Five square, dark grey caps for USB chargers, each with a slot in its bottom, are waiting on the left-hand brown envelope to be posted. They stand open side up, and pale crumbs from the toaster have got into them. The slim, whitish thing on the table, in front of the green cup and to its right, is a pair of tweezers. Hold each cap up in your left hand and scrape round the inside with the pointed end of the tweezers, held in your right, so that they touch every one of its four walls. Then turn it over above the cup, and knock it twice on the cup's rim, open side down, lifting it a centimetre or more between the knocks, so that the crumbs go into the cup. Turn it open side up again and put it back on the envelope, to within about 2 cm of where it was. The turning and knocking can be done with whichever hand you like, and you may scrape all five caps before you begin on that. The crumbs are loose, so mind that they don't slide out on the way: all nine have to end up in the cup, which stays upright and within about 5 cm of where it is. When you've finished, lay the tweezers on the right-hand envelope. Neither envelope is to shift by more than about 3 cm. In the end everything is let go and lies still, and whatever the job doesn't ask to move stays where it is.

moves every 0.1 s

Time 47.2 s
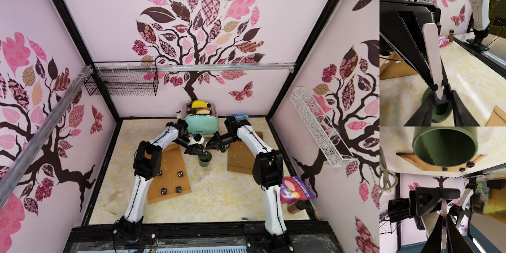C549 R521683369409536480523504403009 L521694368587536465462500407031

R499497499 L498503500
R499497499 L498503500
R499498499 L498503501
R499498499 L498503501
R499498499 L498503500
R499498499 L499503500
R499498499 L499503500
R499498499 L499503500
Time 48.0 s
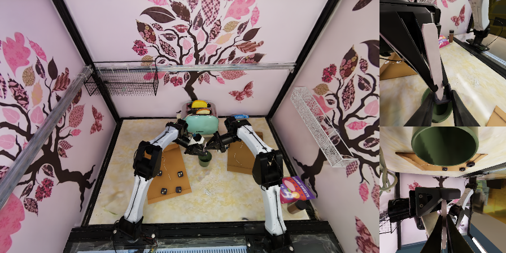C549 R521683369409536480523504403009 L521693368587535465462501407031

R500498499 L499503500
L499503500
L499503500
L499503500
L500503500
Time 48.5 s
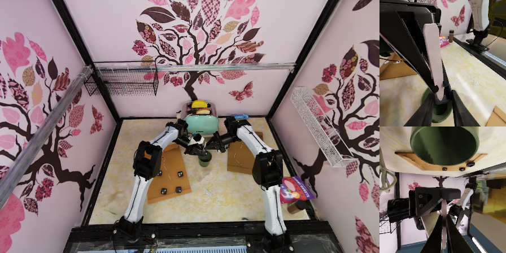C549 R520683369409536480523504403009 L521693367587535465462500407031

L500503500
R498495503506499503492 L500503500
R495491506512497507492 L499502501
R494491502507498506492 L499502501
R492491498501498505492 L500502501
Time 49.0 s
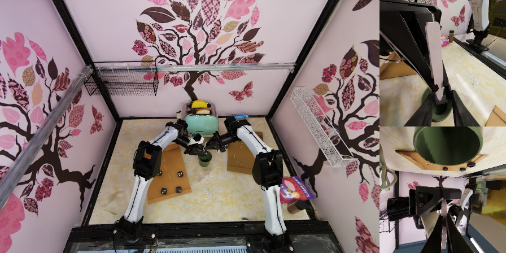C549 R520683369409535480524506403009 L521693368587535465462500407031

R494491494493500503492 L500502500
R496491491487502501492 L500502500
R500492490483503500492 L500502501
R505494490481504498492 L500502501
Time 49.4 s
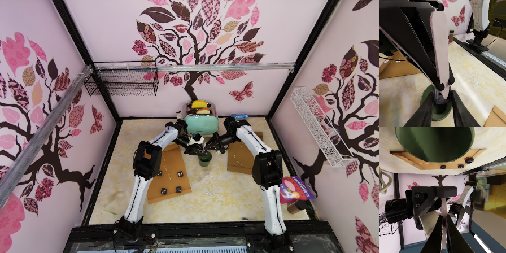C549 R520682367409534478522497403009 L520693368587536465463499407031

R510495493483505497492 L501502501
R514496497486505497492
R515497500491504499492 L501502501
R516497503496504500492 L500501502
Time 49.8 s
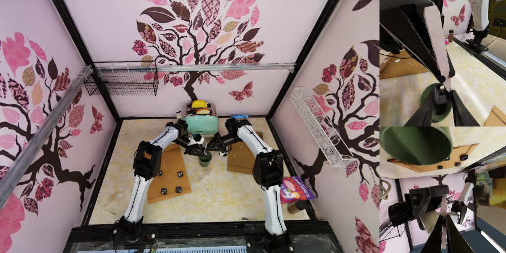C549 R522682366409534477519486403009 L521694367586536464462499407031

R512497507504502502492 L500501502
R508497510511500504492
R502496512517498505492
R499496514521497506492
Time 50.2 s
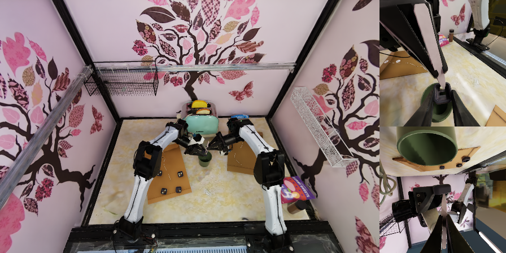C549 R523682368408534479520494402009 L521694367586536465462500407031

R494495512521496506492
R490495510521496506492
R488494507516496505492
R486494503512496505492
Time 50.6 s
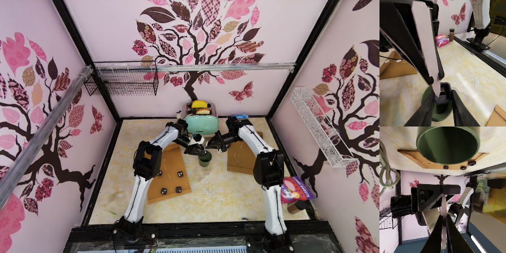C549 R521682370408533481523507403009 L521694368586537465462501407031

R488493499505497504492
R491493496498499503492
R497488495492501504492
R501483494486503507492
